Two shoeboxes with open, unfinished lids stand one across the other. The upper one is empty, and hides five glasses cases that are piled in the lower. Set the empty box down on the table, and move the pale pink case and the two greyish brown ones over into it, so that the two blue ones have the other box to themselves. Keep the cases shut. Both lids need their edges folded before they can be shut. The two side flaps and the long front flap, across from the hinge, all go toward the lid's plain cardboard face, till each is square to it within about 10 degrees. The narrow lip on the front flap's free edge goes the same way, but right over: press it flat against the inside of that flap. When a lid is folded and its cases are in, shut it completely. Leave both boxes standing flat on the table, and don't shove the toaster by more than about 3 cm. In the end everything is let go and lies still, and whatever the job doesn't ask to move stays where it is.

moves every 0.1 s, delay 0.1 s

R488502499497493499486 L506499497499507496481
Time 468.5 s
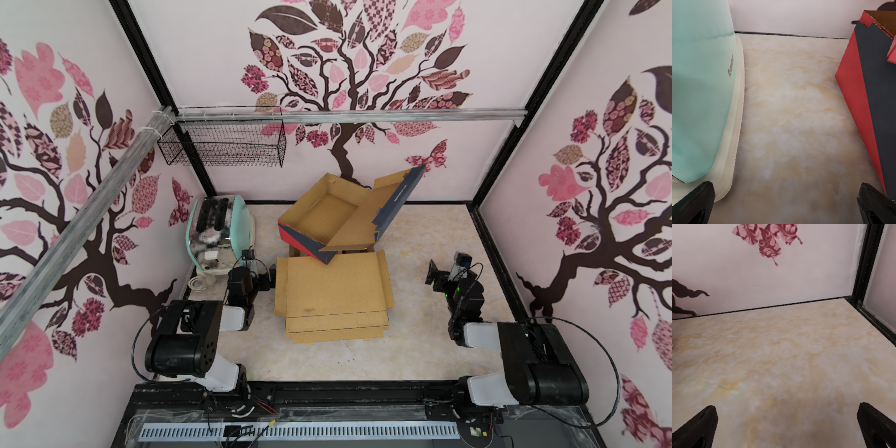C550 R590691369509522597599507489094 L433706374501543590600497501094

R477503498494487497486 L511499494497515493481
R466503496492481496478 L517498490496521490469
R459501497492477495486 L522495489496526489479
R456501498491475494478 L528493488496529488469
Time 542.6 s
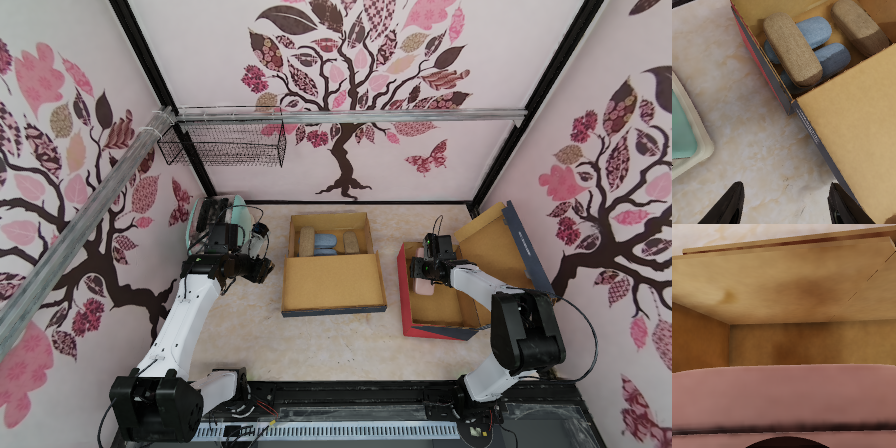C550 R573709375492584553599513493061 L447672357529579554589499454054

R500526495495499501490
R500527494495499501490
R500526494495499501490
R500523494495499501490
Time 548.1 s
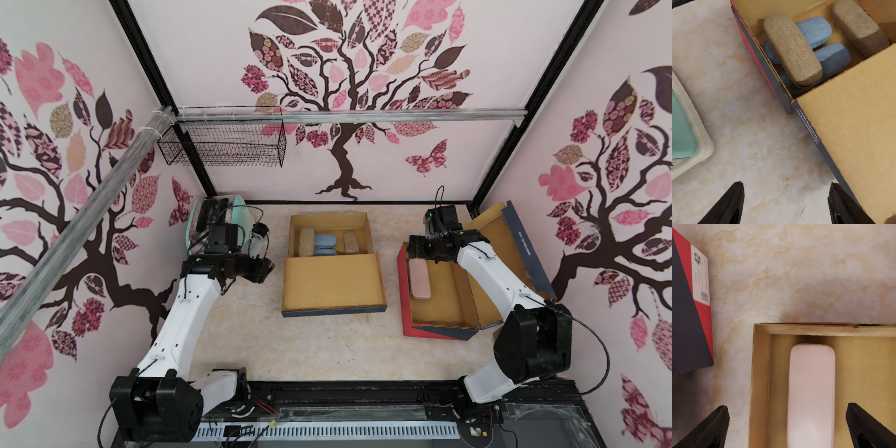C550 R567683377491587549599511498079 L447672357529579554589499454054

R464495523501499496500
R463494524501499496500
R464496523501499496500
R463498522500499496500
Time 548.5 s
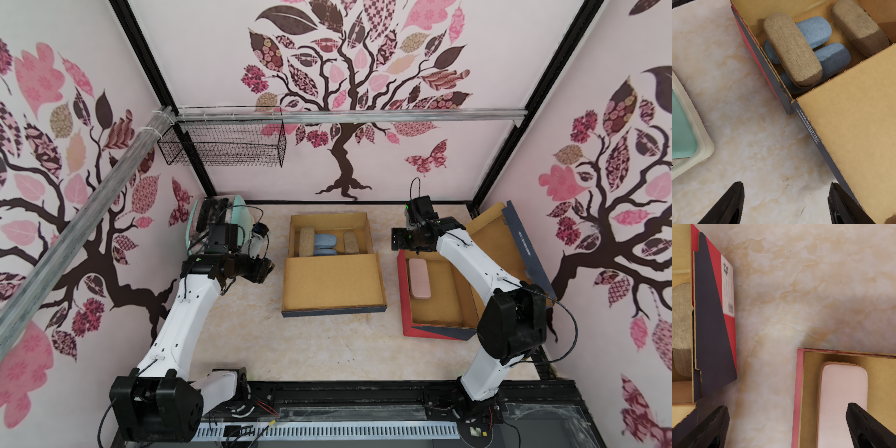C550 R553681385493587549600507502079 L447672357529579554589499454054

R463499521499499496500
R464499521499498496500
R463501520499498496500
R463503518499498495500
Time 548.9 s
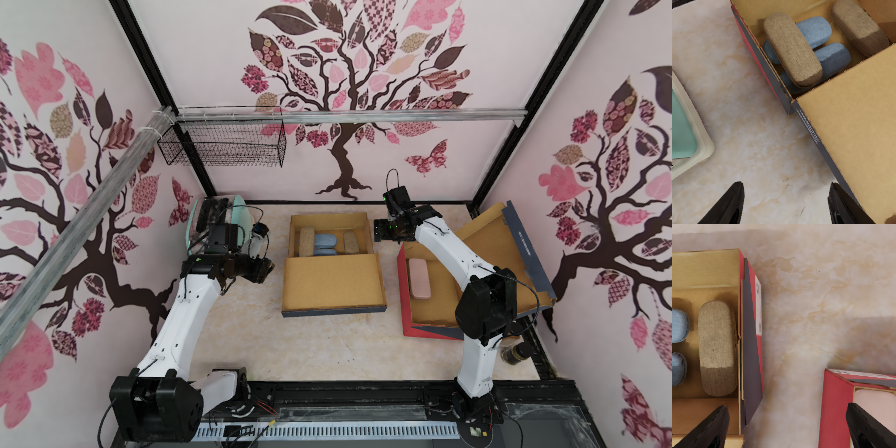C550 R542680392494587549600505505079 L447672357529579554589499454054

R464504515498498495500
R463511509498498495500
R464516503497498495500
R467519499497499495500
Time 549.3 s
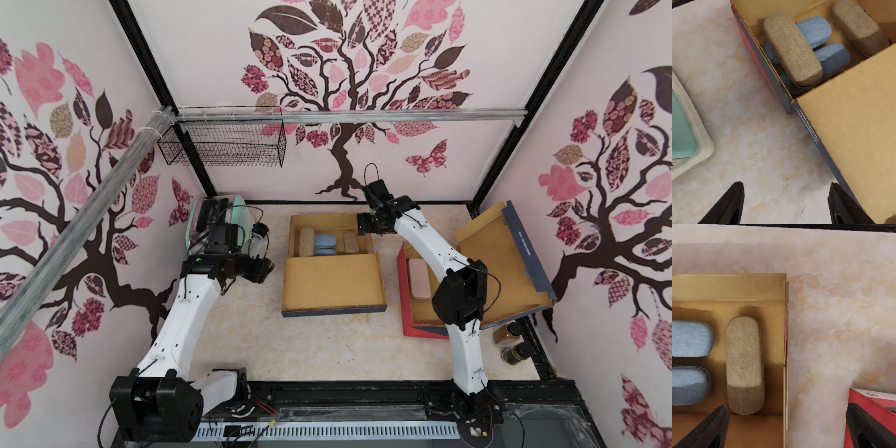C550 R529681398495587549600501509079 L447672357529579554589499454054

R470519497497499495500
R476518495498499496500
R482515495498500496500
R485513496499500497500
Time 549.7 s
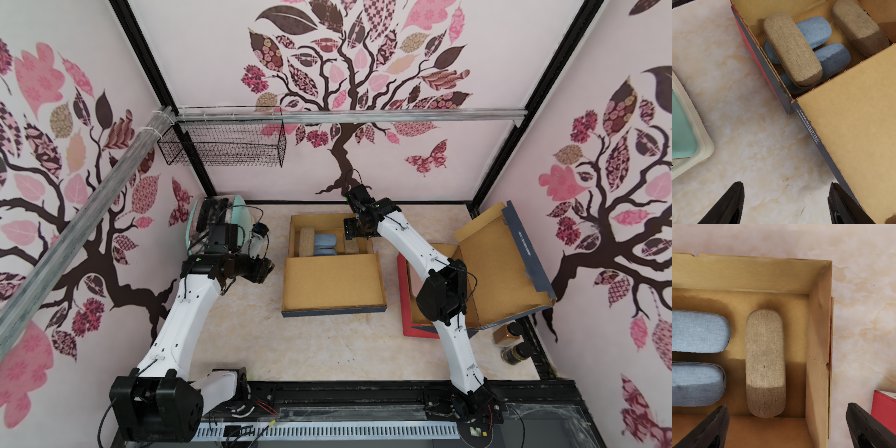C550 R521686396497588547599497512079 L447672357529579554589499454054

R487511499
R488512498
R488511499500500498500
R488510499
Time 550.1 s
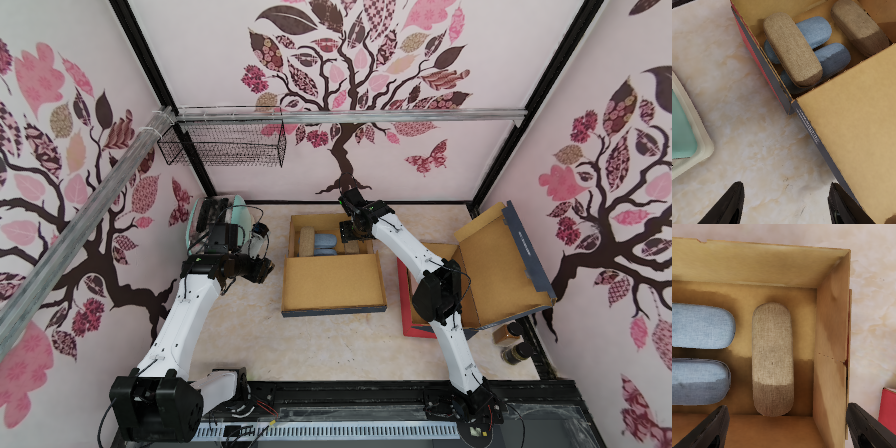C550 R519687395498589546599496512079 L447672357529579554589499454054

R487510499
R488509499500500498500
R490507500
R493506500
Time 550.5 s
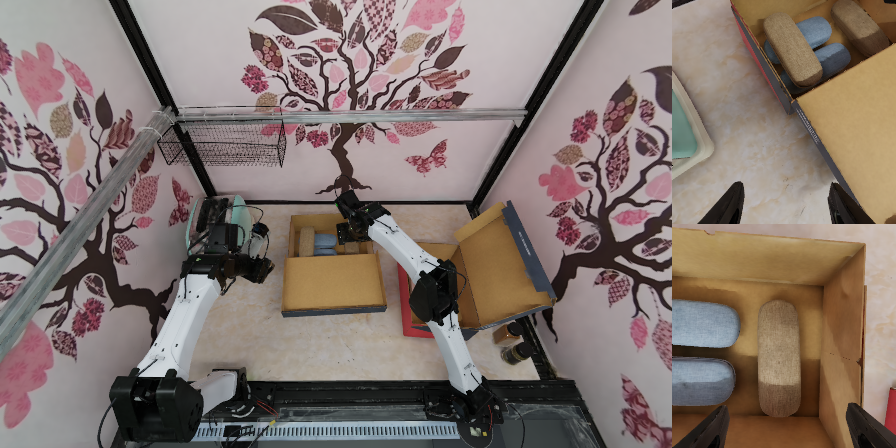C550 R516689395499589546599495512079 L447672357529579554589499454054

R496506499
R496506500
R496506500
R496506500
R496505500
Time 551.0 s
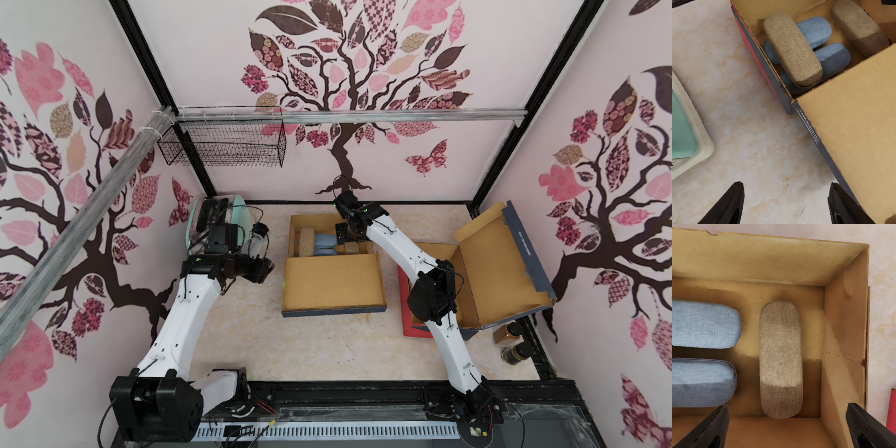C550 R516689395500589546599494512079 L447672357529579554589499454054

R496504500
R497501501
R499499501
R500498501
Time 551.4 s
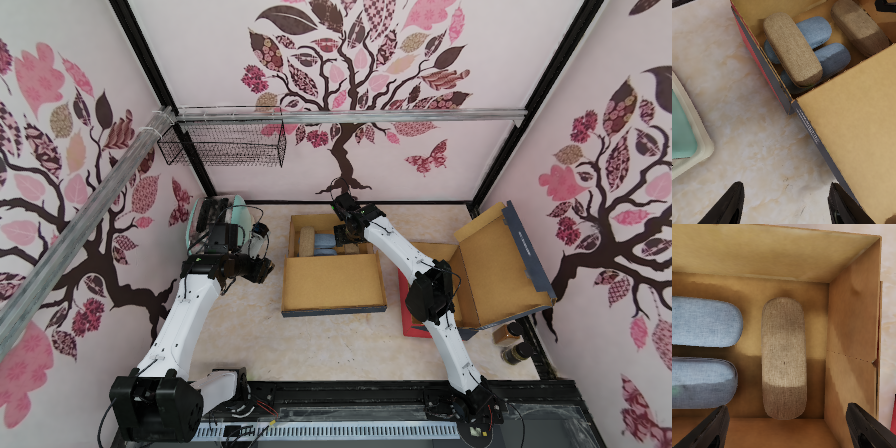C550 R515691395500589546599493512079 L447672357529579554589499454054

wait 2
R500513504498499499500
R501528507496499498500
R501530507496499498500
R502539508494499497500
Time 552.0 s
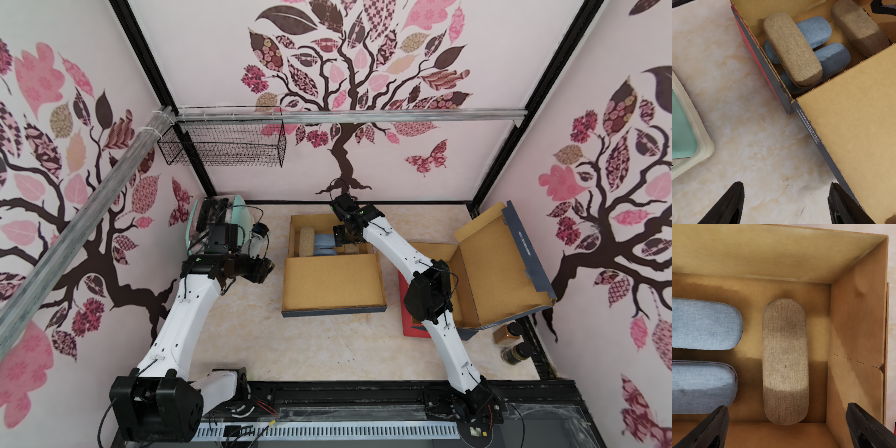C550 R514694396501589545599493512079 L447672357529579554589499454054

R502538509494499497500
R501531509495499498500
R503529507495499498500
R506525505496499499500
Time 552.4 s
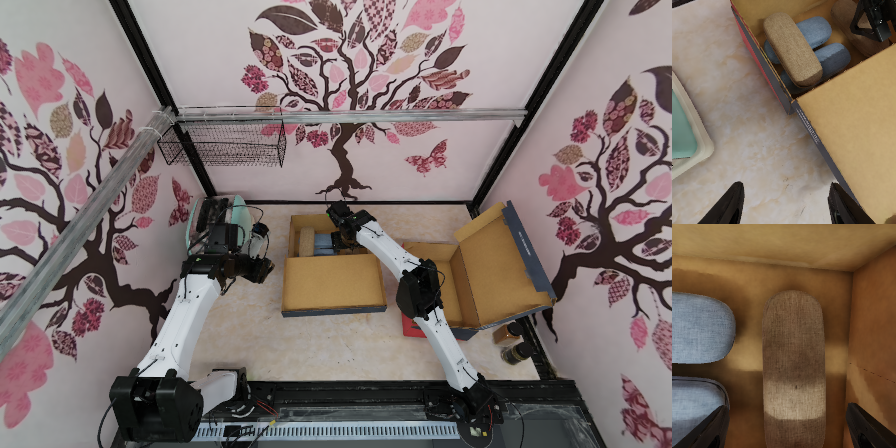C550 R513705398504591541599490512079 L447672357529579554589499454054

R507521505497499499500
R506516505497499500500
R505518504497499500500
R504520503496498500500
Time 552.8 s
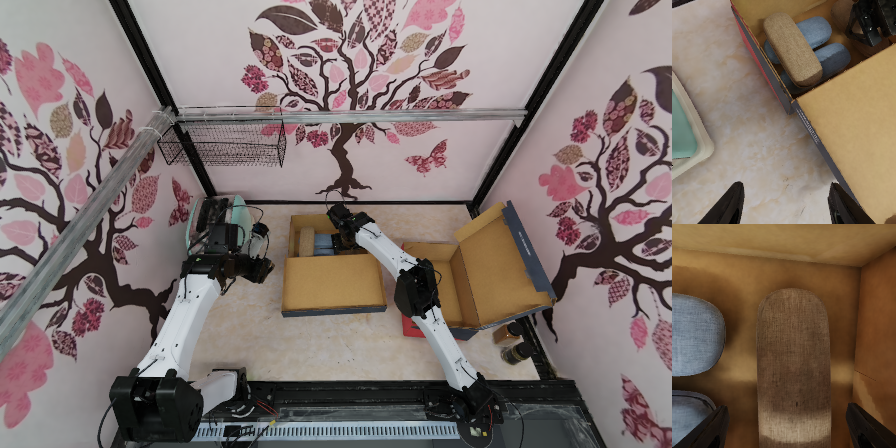C550 R513710399505592540599489512079 L447672357529579554589499454054

R503517503497498500500
R503516503
R503515503
R504516503
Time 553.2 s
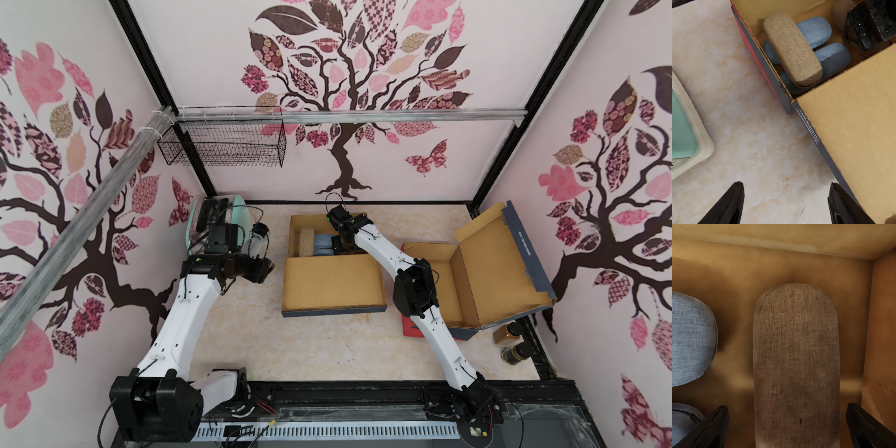C550 R513713400505592539599489513079 L447672357529579554589499454054

R505518502497499500500
R506516501496499500500
R505514500496499500500
R505511500497499500500
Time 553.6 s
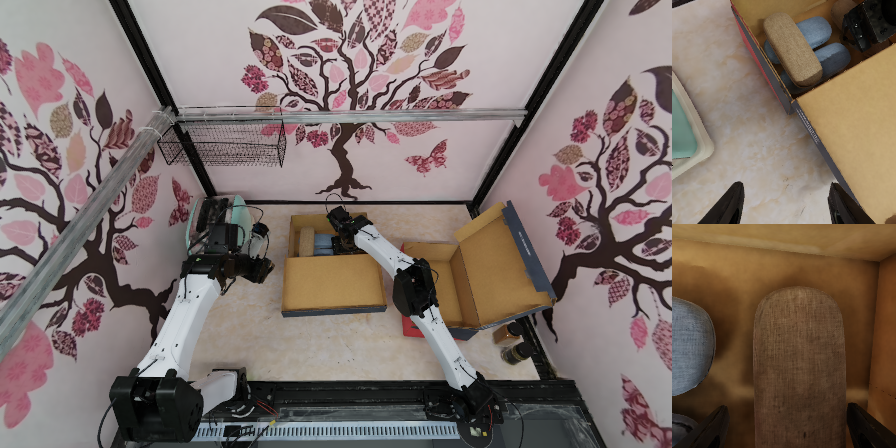C550 R513715400505592539599489513079 L447672357529579554589499454054

R504508500
R504506500
R504507499
R504506499
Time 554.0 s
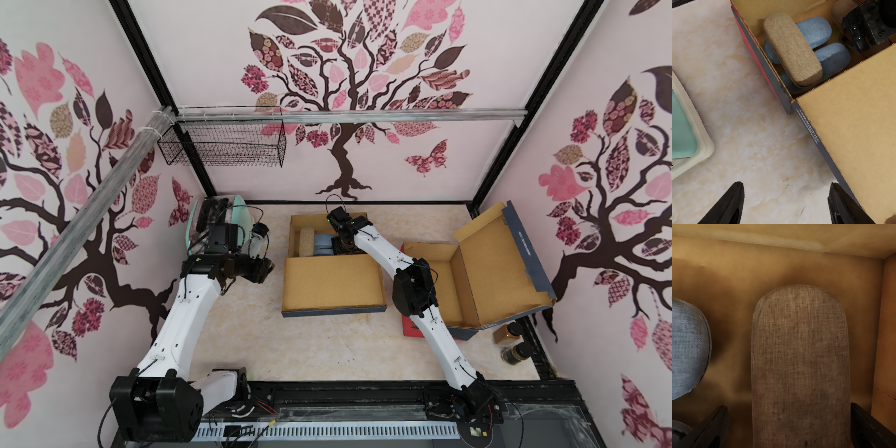C550 R514716400505592539599489513079 L447672357529579554589499454054

R503504499
hold
hold
hold
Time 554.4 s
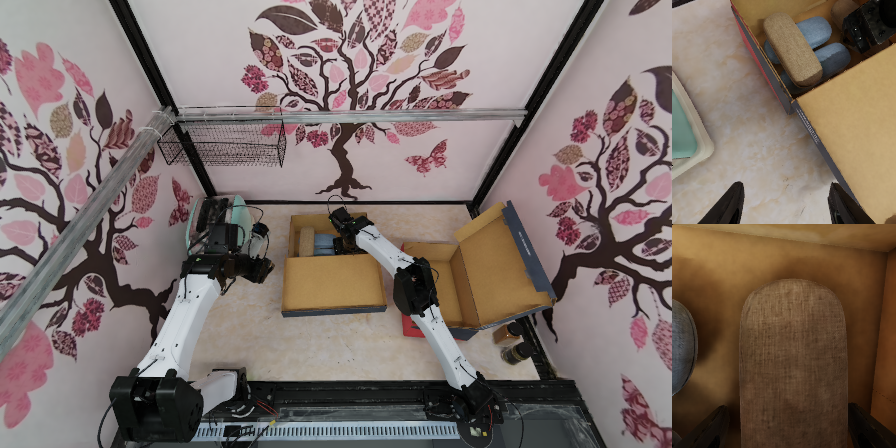C550 R515717400505593537599489514079 L447672357529579554589499454054

hold
hold
R500500500500500500494
R500501500500500500494
R500501500500500500488
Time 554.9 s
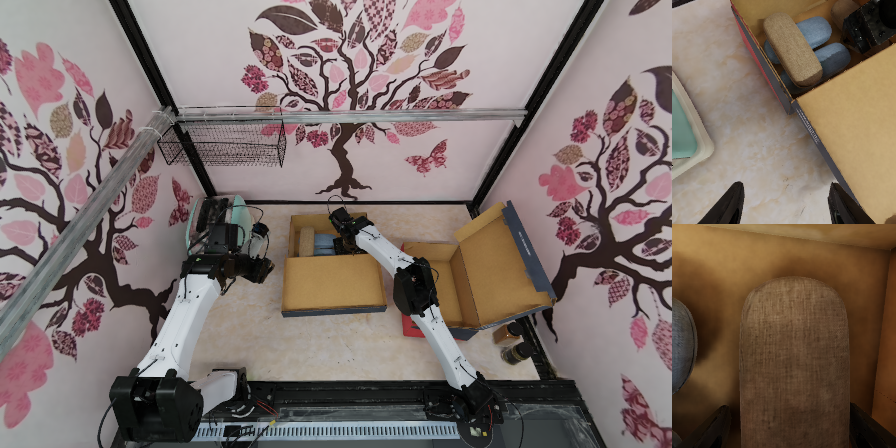C550 R515718400505593537598489514075 L447672357529579554589499454054

R500501500500500500488
R500500500500500500488
R500499501500500500488
R500500500500500500488
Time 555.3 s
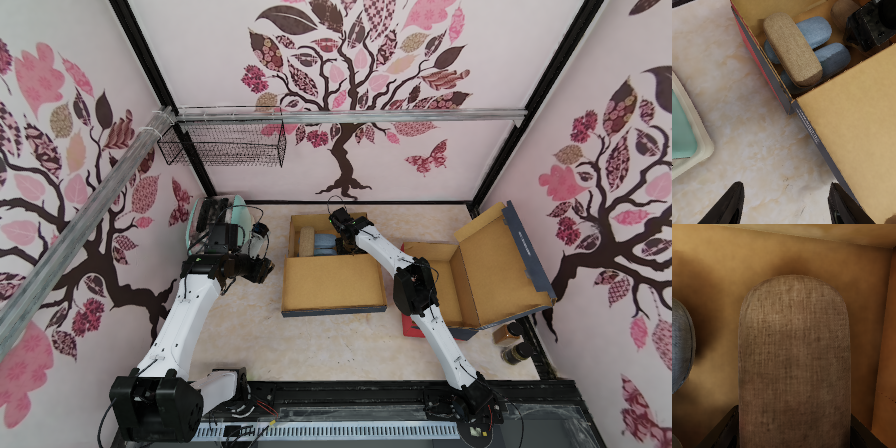C550 R515718400505593537598489514058 L447672357529579554589499454054

R499500500500500500488
R499499500500500500488
R499500500500500500494
R500500500500500500494
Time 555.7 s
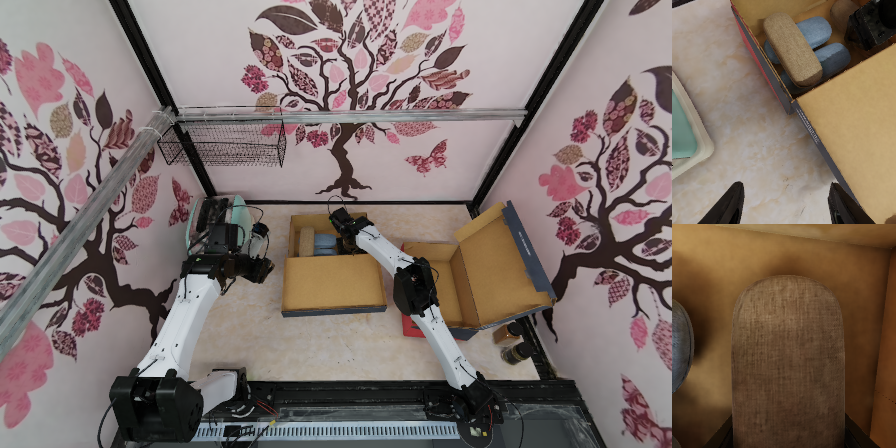C550 R515718400505593537598489514054 L447672357529579554589499454054

R500487500502500501494
R500474501504500502504
R500460501506500503500
R500445501508500504500
R499424501512500507500
R499428503513500507500
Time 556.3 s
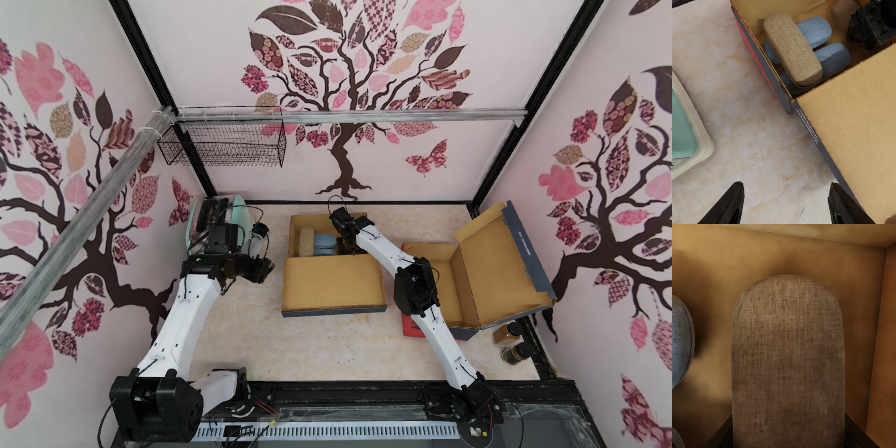C550 R515716400505593537599489514054 L447672357529579554589499454054

R499418504516500508500
R498413506518500509500
R498409506520501510500
R499425506517501508500
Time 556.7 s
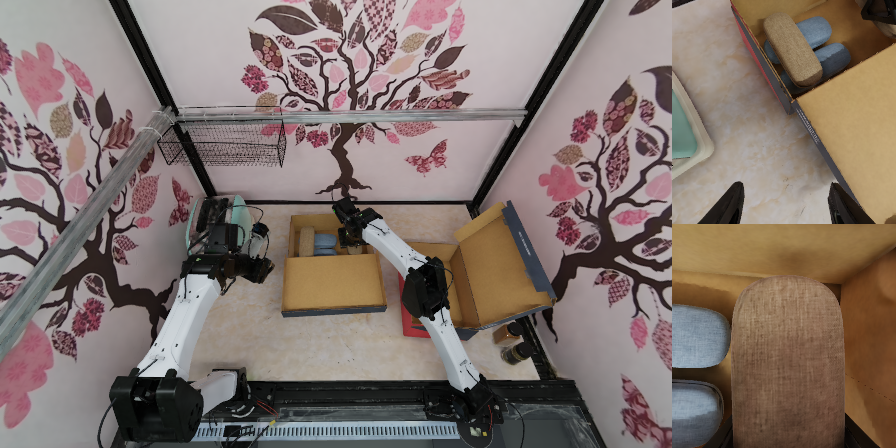C550 R515699400499589545599494513054 L447672357529579554589499454054

R500443505514501506500
R500461505510501504500
R501473504508501502500
R501475504507501502500
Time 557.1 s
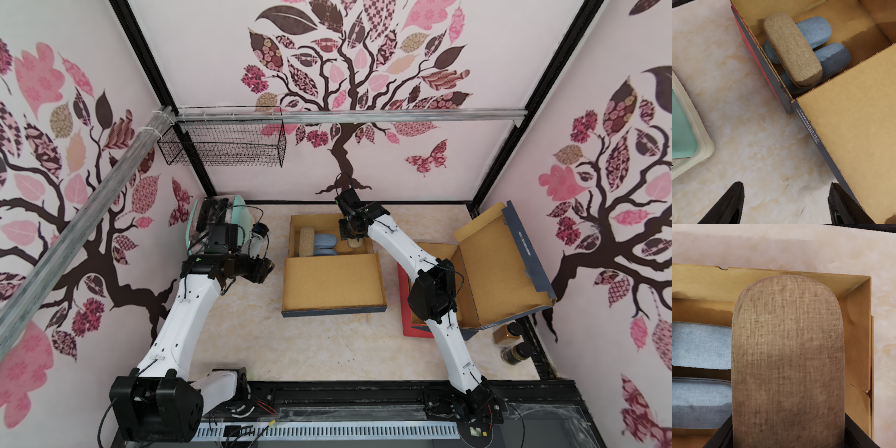C550 R515689400495586551599498513054 L447672357529579554589499454054

R501475504507501502500
R501475504507501502500
R501477503506501502500
R500482502505500502500
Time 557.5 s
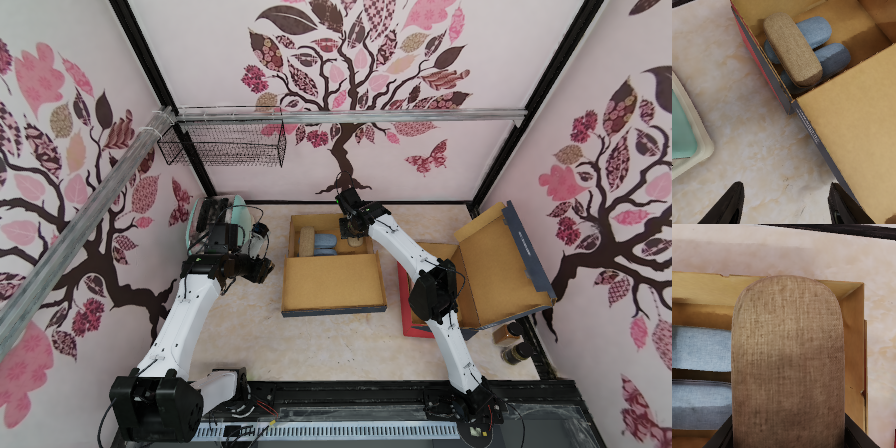C550 R515686401495584554599498512054 L447672357529579554589499454054

R500492501
hold
R499507500
R499507500
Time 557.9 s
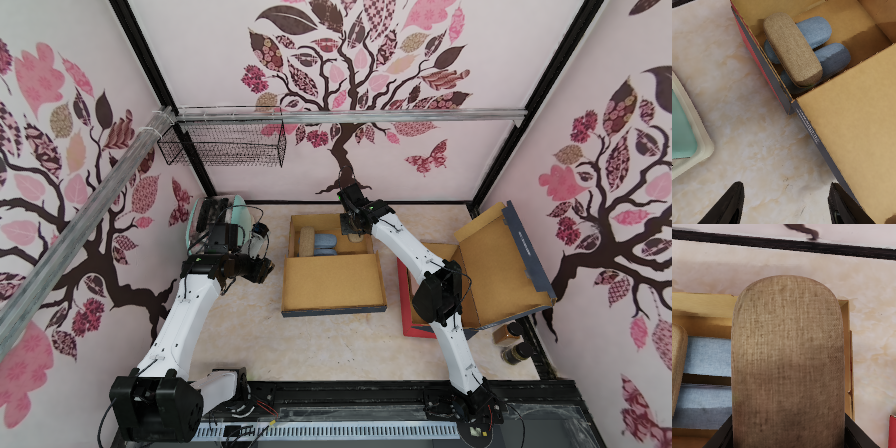C550 R515681401494581558599499512054 L447672357529579554589499454054

R499506500
R499506500
R499506500
R499505500
R499505500
R499505500
R499505500
R512497504500501500500 L507505510498496502506
R524489507501502501500 L513509520496493504506
R534481509503502501500 L518512530495489506500
R533478508503502502500 L512506529498489505500
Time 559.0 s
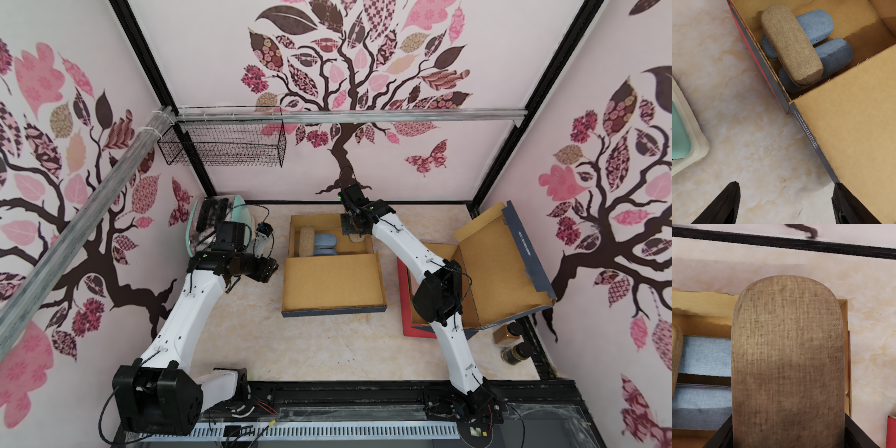C550 R517682402495582557599498512054 L450676359526582550589499455060

R535465506506502503500 L510503532500486506500
R533455504508502504500 L511502534500484506500
R535454502507501504500 L517505538499484507500
R537461496505501504500 L519509540497483507507
